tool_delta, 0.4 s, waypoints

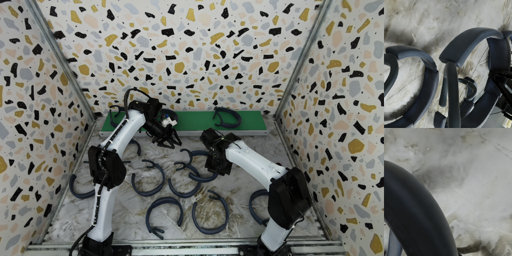R 109 752 433, 1 99 15, 95 4 -31, 20. L -73 683 527, 69 71 -17, 69 -71 -13, 41. Camera 876, 0 74 68, 100 0 0

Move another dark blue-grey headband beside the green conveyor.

R520505508500500502480 L495485493502503506499
